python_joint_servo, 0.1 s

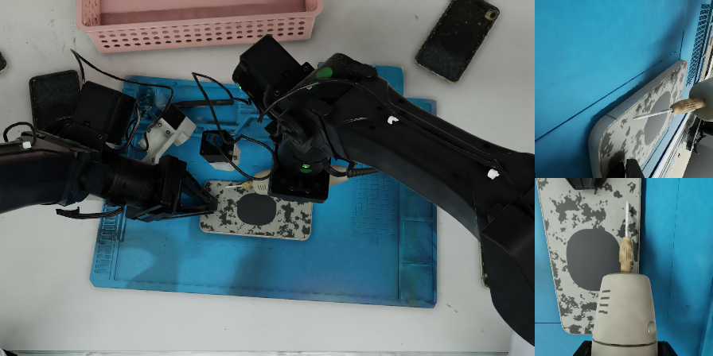R joints 42 111 81 -57 -5 -41, 262 -39 68, 0 11 -99, 99 -11 -1, 35. L joints -21 107 42 -8 52 -23, 243 71 21, -10 -80 -59, -6 -58 81, 0. Camera -5 -6 859, 32 0 -95, 0 -100 0
right.servo_j([0.727, 1.936, 1.417, -0.987, -0.089, -0.712])
right.gripper.move(0.035)
left.servo_j([-0.362, 1.859, 0.741, -0.142, 0.912, -0.407])
left.gripper.move(0.000)

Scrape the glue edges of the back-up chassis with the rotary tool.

right.servo_j([0.692, 1.893, 1.345, -1.003, -0.074, -0.714])
right.gripper.move(0.000)
left.servo_j([-0.361, 1.866, 0.741, -0.135, 0.872, -0.415])
